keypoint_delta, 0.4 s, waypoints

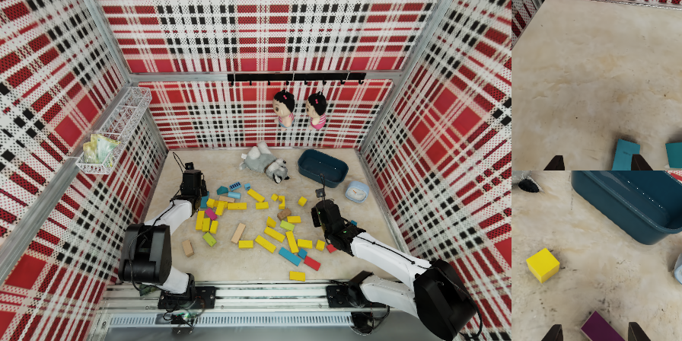R 272 778 430, 10 57 82, 96 -28 8, 42. L -279 766 537, -26 61 75, 96 8 27, 44. Camera 888, 0 78 63, 100 1 0

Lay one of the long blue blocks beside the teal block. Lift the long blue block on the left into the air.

R408466445501589319464605388 L502500597546587345550591373
